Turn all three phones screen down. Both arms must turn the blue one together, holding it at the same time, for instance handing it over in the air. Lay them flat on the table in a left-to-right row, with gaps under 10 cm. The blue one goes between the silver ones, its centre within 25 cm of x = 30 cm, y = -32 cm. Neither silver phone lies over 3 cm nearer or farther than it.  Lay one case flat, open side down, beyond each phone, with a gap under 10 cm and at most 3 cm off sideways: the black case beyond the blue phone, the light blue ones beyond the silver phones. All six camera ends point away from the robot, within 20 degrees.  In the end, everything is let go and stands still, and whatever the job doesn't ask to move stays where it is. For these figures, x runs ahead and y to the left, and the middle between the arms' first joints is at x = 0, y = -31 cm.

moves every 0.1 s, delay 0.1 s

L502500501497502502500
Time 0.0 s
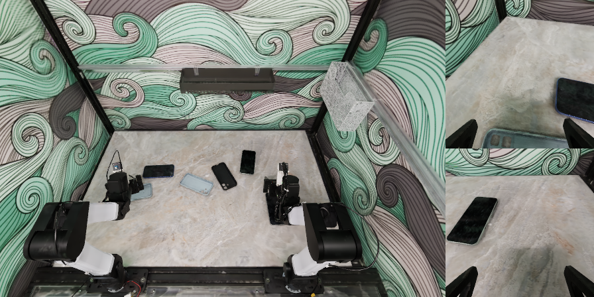C550 R560700379499546589600501500093 L394701380468549581594505534093

L504499503494504504500
L508497507488510509500
L512491513484516513500
L518488518478524518500
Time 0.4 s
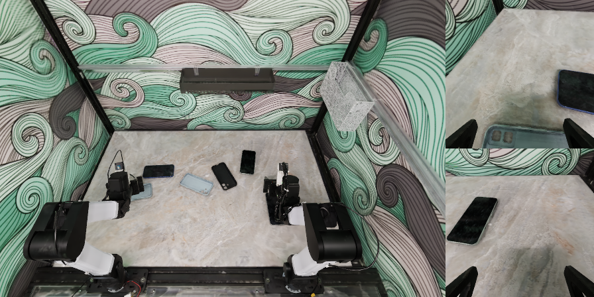C550 R560700379499546589600501500093 L395702381470556578595514527093

L521491517472530521500
L525497516466536524500
L526505512460541525500
L528514508457546525500
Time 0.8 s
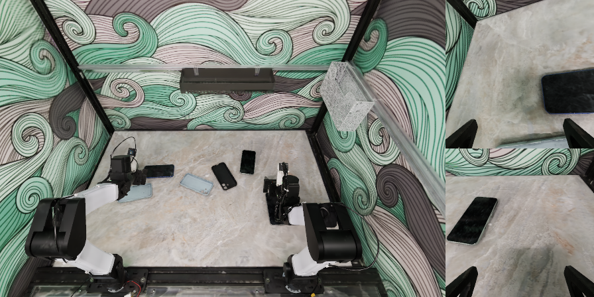C550 R560700379499546589600501500093 L401696390480568570593537491093

L529516504456549524500
L529517502457552520500
L529516500459553517500
L527515497462551513500
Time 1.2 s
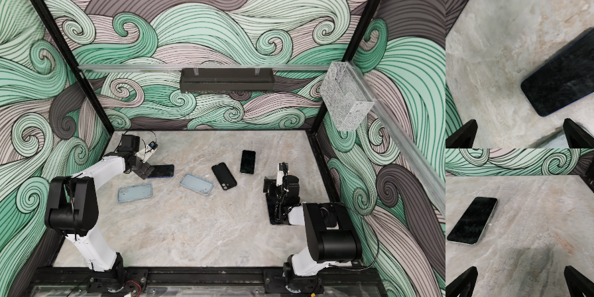C550 R560700379499546589600501500093 L409698399491587548566542438093

L526515494464549510500
L523514490467544506500
L521512488471540504500
L515510483476531502500
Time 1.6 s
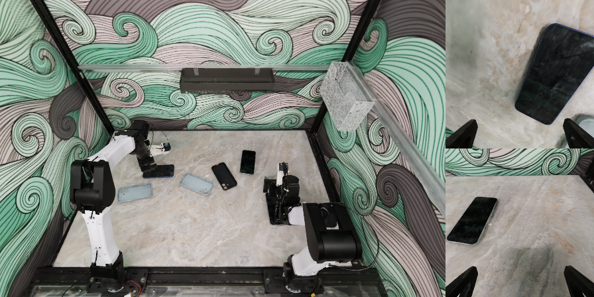C550 R560700379499546589600501500093 L416701404498597526528525407093

L512507482480523500500
L508505481485515499500
L505503484489509499500
L504502485492505499500
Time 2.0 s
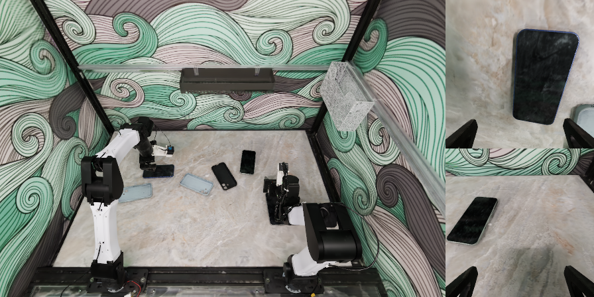C550 R560700379499546589600501500093 L418703403500599514511514402093

L504501489494503499500
L504501491495502499500
L504501492496501499500
L504501493496501499500
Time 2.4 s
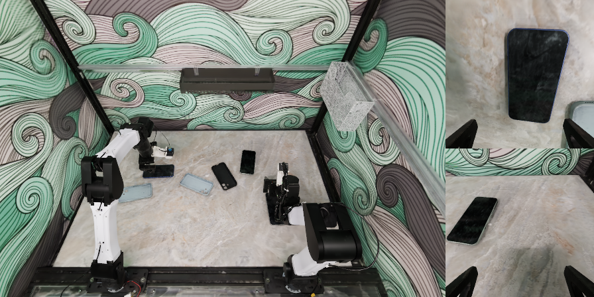C550 R560700379499546589600501500093 L418703402500599513510513401093

L504501493496501499500
L504501493496501499500
L504501493496501499500
L504501493496501499500
L503501494496501499500
L502501496497501499500
L501502497
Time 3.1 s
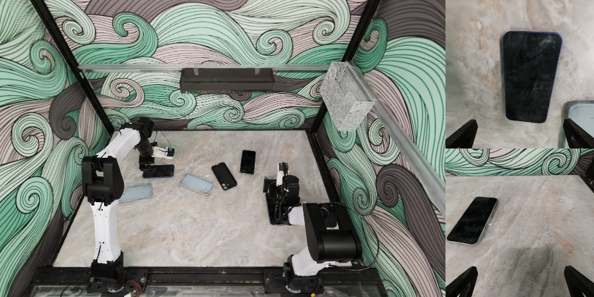C550 R560700379499546589600501500093 L419702400501599511509510401093

L500502497
L500501498
L500501498
L500501498
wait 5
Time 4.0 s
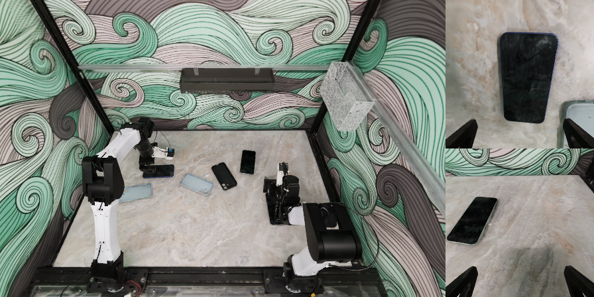C550 R560700379499546589600501500093 L419703400501600509508509401093

hold
L502501500
L505501500
L510503499499501500500
L515505499
L518508499497501500500
L518511499497501500500
L514514499496500500500
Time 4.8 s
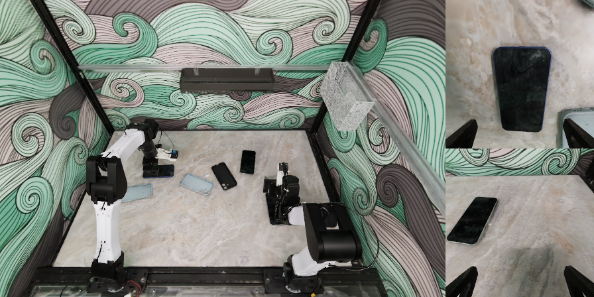C550 R560700379499546589600501500093 L425705399502600507504507400093

L510517498496499501500
L505517499496498501500
L502517499496497501500
L500514500497497501500
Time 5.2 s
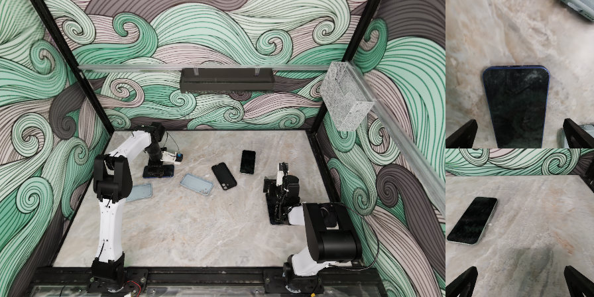C550 R560700379499546589600501500093 L427712398501600501503501400093

L499511500497497501500
L499509501
L499508501
L499508500498498501500
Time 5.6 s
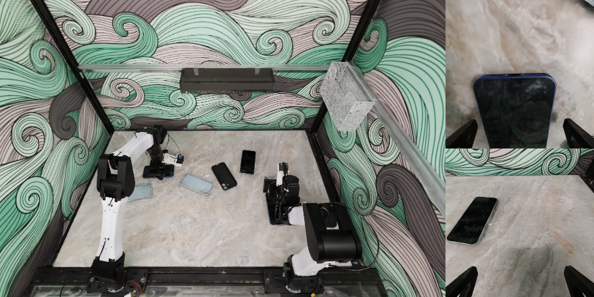C550 R560700379499546589600501500093 L427715398501600499504499400093

L499508500
L499510500498498501500
L499511499498498501500
L499511499498498501500
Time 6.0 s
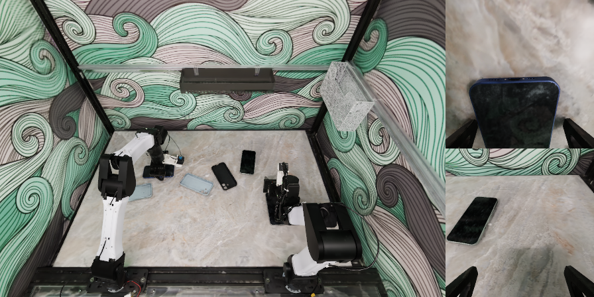C550 R560700379499546589600501500093 L427717399500600498504498400093

L499510498498498501500
L499510498498498501500
L499510498498498501500
L499510498
L499510498
L499510498
L499510498
L499510498
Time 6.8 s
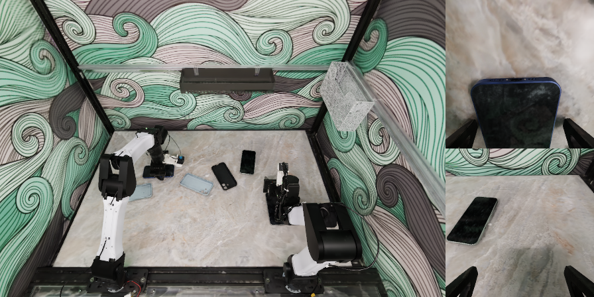C550 R560700379499546589600501500093 L427717399500600498505498400093

L498510498
L498508498498499501465
L498505498498499501465
L498504494497499501482
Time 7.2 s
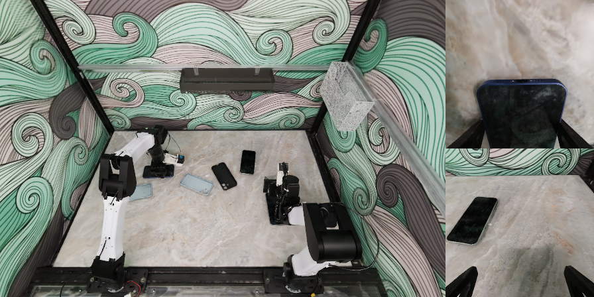C550 R560700379499546589600501500093 L428717400501600500505500400071

L498504493496499501488
R493494495502497502500 L498499493496499501488
R486488491504493503500 L498494493496499501488
R469473479510484507500 L499482491497499500490
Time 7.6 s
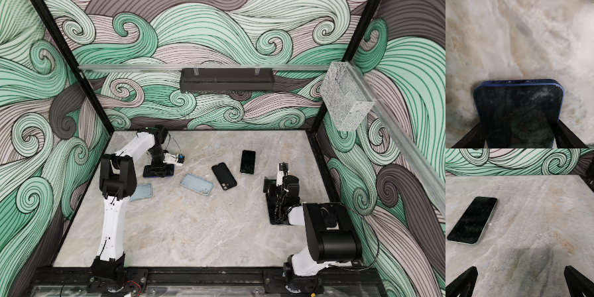C550 R560700378499545589600501501093 L428717400501600499505499400071

R453459471515476511500 L500471490
R434446460519466515500 L509454483502497493490
R423437455522459517500 L518437479508495488490
R414434448523453518500 L532424468513493478490
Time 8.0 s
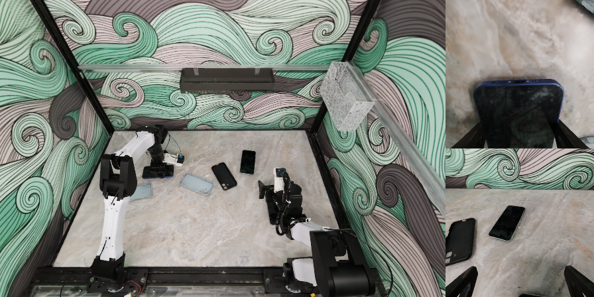C550 R545686368471528592596509527093 L429714395504600493507493400071

R410436442523449518500 L543411465520491471490
R411441439521448516500 L556407461522491461490
R414443438521448515500 L564409458522492454490
R425447442520453513500 L571411454518497448490
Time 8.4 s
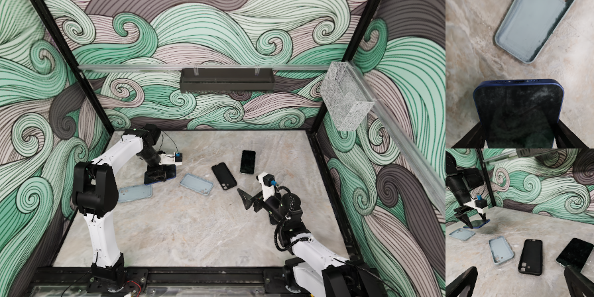C550 R517669352427502569568512572093 L441692378532595507516503401071

R435449447519458512500 L576410451515501445490
R453455460517469510500 L578408449511507443490
R467458470516477509500 L578406446509512443490
R483470482511486506500 L573409445505518446490
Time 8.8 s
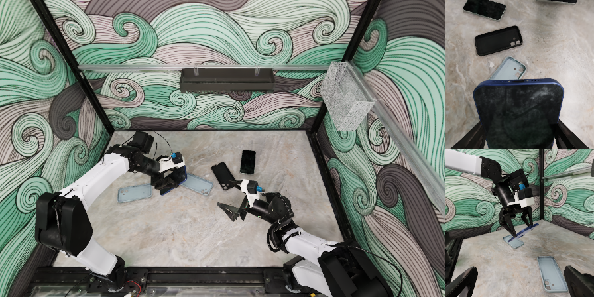C550 R499660339408488538537505593093 L461673360571569512516501401071

R492480490507492504500 L568412445503522450490
R496487494504495503500 L557419450503524457490
R497491496502497502500 L548425453503524462490
R497493498502497501500 L533435462504520470490
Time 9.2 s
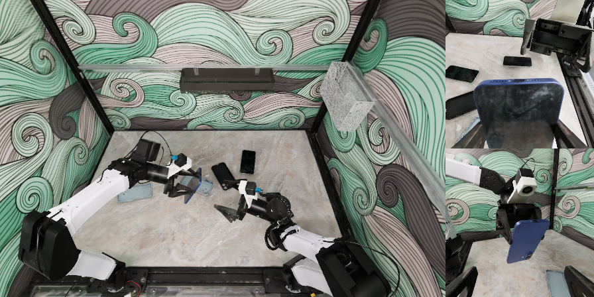C550 R498656337407484532532502595093 L481657345593537494497493400071

R497494498 L522443470506516476490
R498494499 L511454479507511482490
R498493499 L503462485508507486490
R498493499 L499469488509505489490
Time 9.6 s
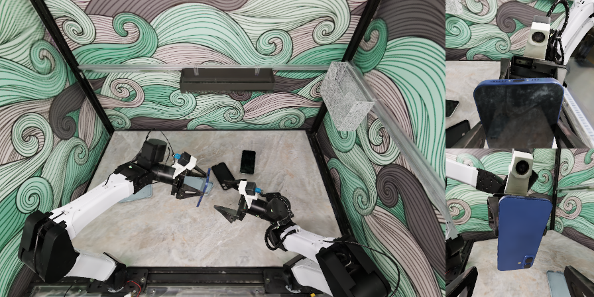C550 R498656337406484531531502595093 L487650341596524484486490401071

R498493500 L498472489509504491490
R498493500 L498473489510504492490
R498493500 L497473489510504492490
R498493500 L497473489510504492490
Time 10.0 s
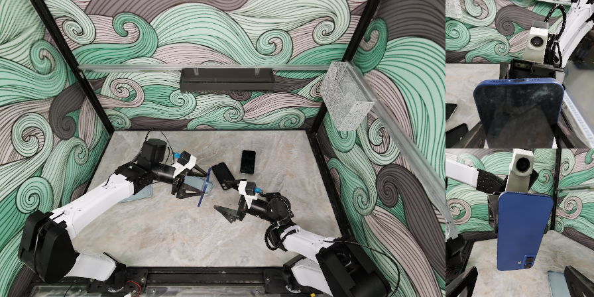C550 R498656337406484531531502595093 L487650341596523484486490402071

R498494500 L497473489510504492490
R498493500 L497474489510504492490
R498493500 L497474489510504492490
R498493500 L498477491509503493490
R498493500 L498482493508503494490
R498493500 L499484494507502495490
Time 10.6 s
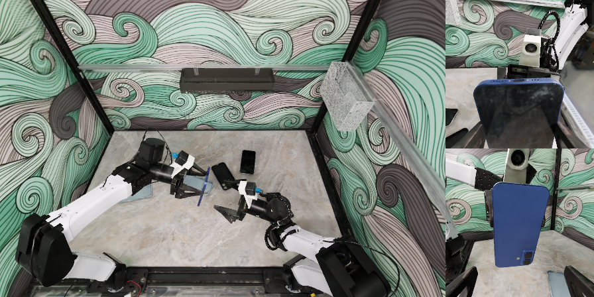C550 R497656337406484531531501595093 L487647339596521483484493401071

R498495500 L498484494507502495490
R499498500 L498485494507502495490
L498485494507502495490
L498485494506502495490
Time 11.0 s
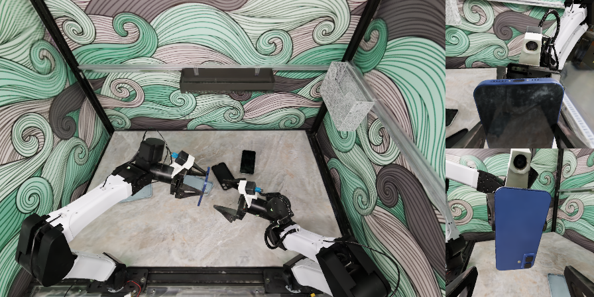C550 R497655337406483529530500595093 L487647339596521483484494401071

L498485494506502495490
L498485494506502495490
L498485494506502495490
L498486494506502496490
L498486494506502496490
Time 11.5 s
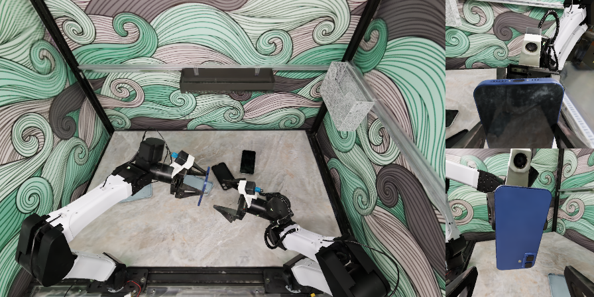C550 R497655337406483529529500596093 L487646339596520483484494401071

L498486494506502496490
L498486494506502496490
L498486494506502496490
L498487494503502496490
L498487495500501497490
R500500501499501500500 L498489496492500499490
R500500502 L498491497485499501490
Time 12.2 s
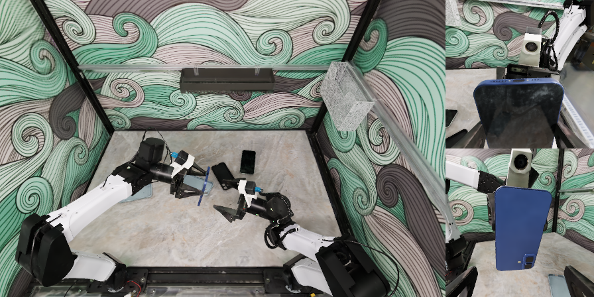C550 R497655337406483529529500596093 L487646339596520483484491402071

R501500503499502500500 L498493498476498503490
R501500504499503500500 L498495500469497505490
R501500505499504500500 L499496502461496507490
R501500506499504500500 L499496503455494508490
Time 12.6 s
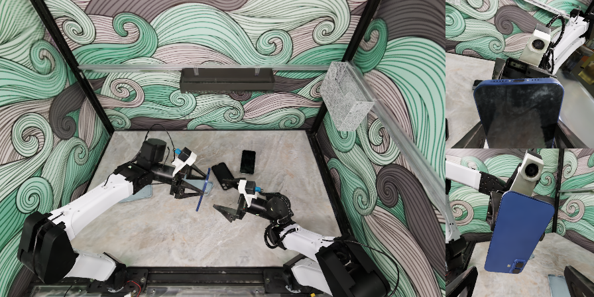C550 R497654337406482529530500595093 L487649339595522480490461408071

R502500507499505500500 L497497504449493509490
R502501508499505500500 L496497505445492511490
R502502508499505500500 L496498506441491512490
R502501509499506500500 L497498506438490513490
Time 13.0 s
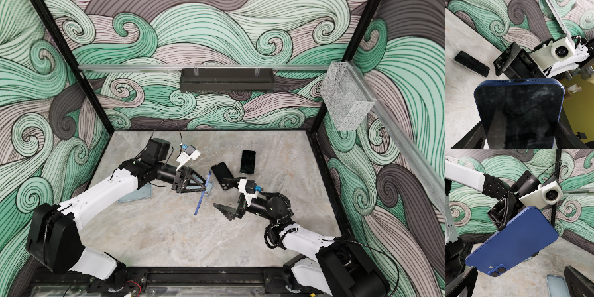C550 R497654338407482531532501595093 L487652341594524477506419441071

R502501510499506499500 L496499504435490514490
R502501510500506499500 L497499504434489514490
R502502509499506499500 L496498505433489515490
R502503509499506499500 L496498504433489515490
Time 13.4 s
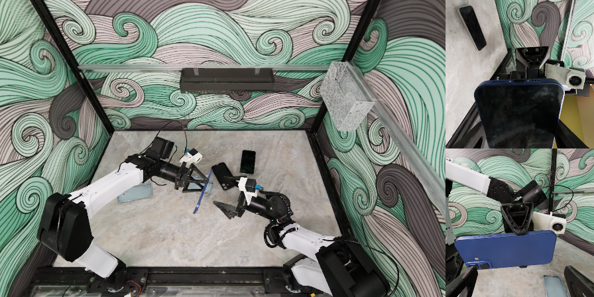C550 R497653339408482534535501594093 L487657344593526473527404503071

R502503509499506499500 L497497504434489514490
R501502509500506499500 L496498503435489514490
R501502509500506499500 L496497503438490514490
R501503509500506499500 L497496504441491513490
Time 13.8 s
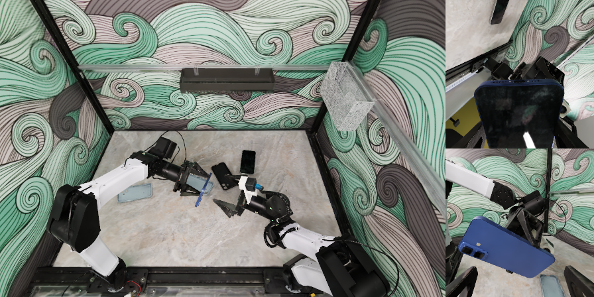C550 R498653341409481537538501593093 L487661346592525470539430560071

R502504509499505499500 L497495503446492512490
R502504508499505498500 L497495501449492510490
R502503507499505499500 L496493500456493508490
R502502507500504499500 L497492500461494507490
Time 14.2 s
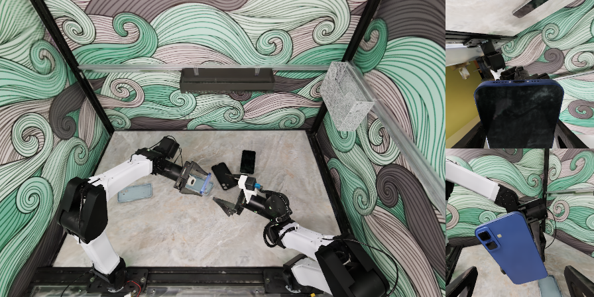C550 R498654342410482540540502592093 L486664348591524467539472588071

R502501506500504499500 L497490500469496504490
R501502505500504499500 L498489500476497502490
R501502504500503499500 L497487499484498499490
R501502504500503499500 L497486499489499497490
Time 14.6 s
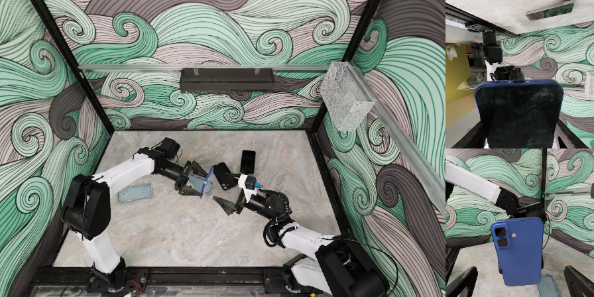C550 R498653343411482541541502591093 L486665348591524466536495593071

R501503503 L497486499493499496490
R501503503 L498487499494500496490
R501503503 L498487499495500496490
R501503503 L498487498496500496490
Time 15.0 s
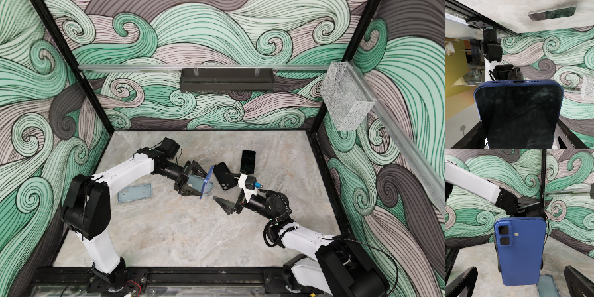C550 R498653343411482541541502591093 L486665348591523466536498593071

R501503503 L498487499496500496490
R501503503 L498487499496500495490
R500502502 L498487498497500495490
R500502501 L498487498497501495490
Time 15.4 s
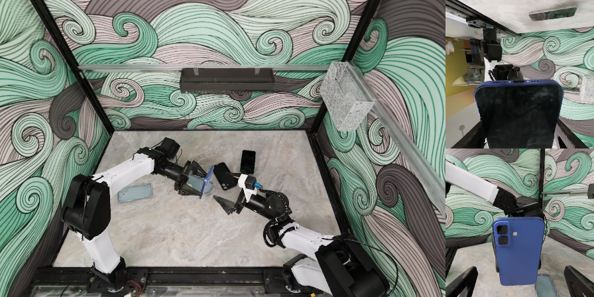C550 R498654344411482543543501590093 L486665348591523466535499594071

L497487497497501495490
L497487497497501496490
L497487498497501495490
L498487499497500495490
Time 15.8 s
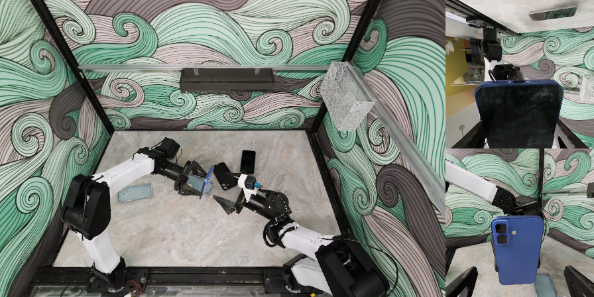C550 R498654344411482543543501590093 L486665348591523466535499594071

L498488499498500495490
L498488499497500495490
L497488498497501495490
L497488497497501496490
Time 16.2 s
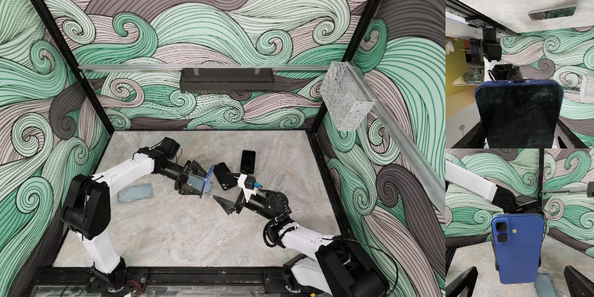C550 R498654344411483543543501590093 L486664348591523466535499594071

L497488497497501496490
L498488499497500495490
L498488499498500495490
L498488499498500495490
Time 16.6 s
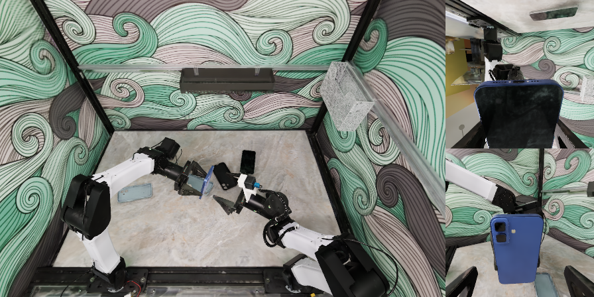C550 R498654344411483543543501590093 L486664348591523466535499594071

L497488498497500496490
L497488497497500496490
L497488497496501496490
R497500501 L499494498498500498490
R494500502500499499500 L500500500501500500490
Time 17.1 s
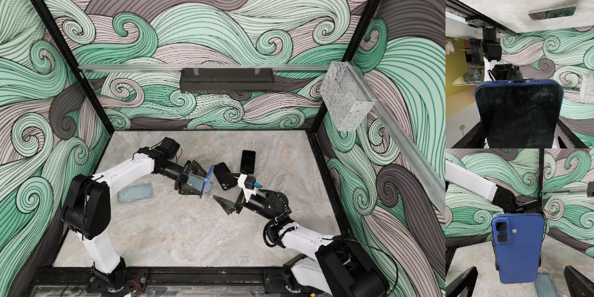C550 R498654344411483543543501590093 L486664348591523466535499594071

R487500505500497499500
R482502509500497498500
R479504510499496498500
R480502509500496498500
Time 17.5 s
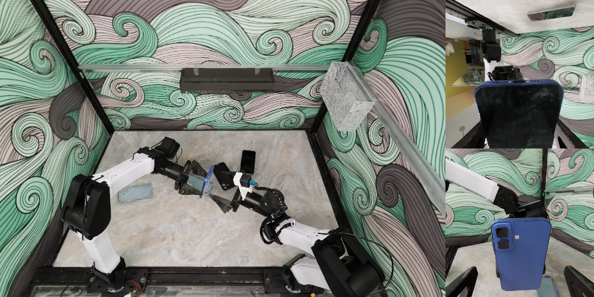C550 R493654346410484540540501592093 L487665349591524466535498594071

R482498509501497499500
R483498508501497499500
R486500506
R489502506499498499500
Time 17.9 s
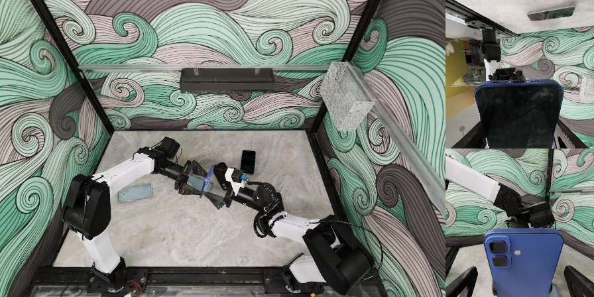C550 R488652348408484536537499593093 L487665349591524466535498594071

R492503505
R494504504
R496504503
R498505502
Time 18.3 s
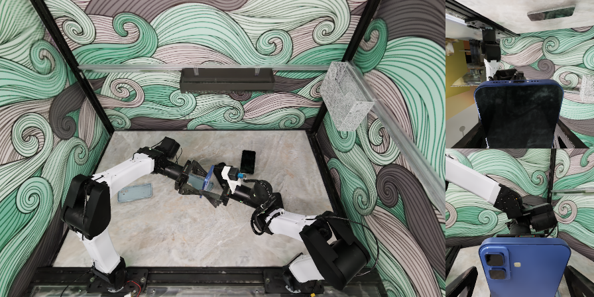C550 R486652348408484535536499593093 L487665349591524466535498594071

R498505503499499499464
R498505503499500499464
R499505503499499499481
R498505501499499499488
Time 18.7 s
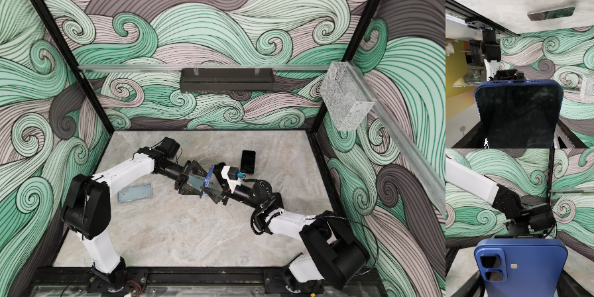C550 R486652349408484536537500593071 L486665349591524466535498594071

R498505500499498499488
R498505500499498499488
R498505500
R498505501
R498505501
R498504500
R498504500
R499504500
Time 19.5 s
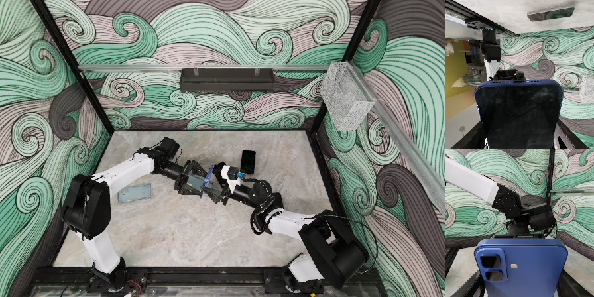C550 R486652349408484536537500593071 L486665349591524467535498594071

R499504500
R499504500
R498504500
R498504500
R498504500
R499504500
R499504500
R499504500
R498504499
R498504499
R499504499
R499504500
R499504499
R498504499
R499504499
R499504499
R499504499
R499504499
R499504500
R499504499 L500499500499500499524
R499504499 L500499500500500499524
R499503499 L500500500500500500516
R500497498 L500505501
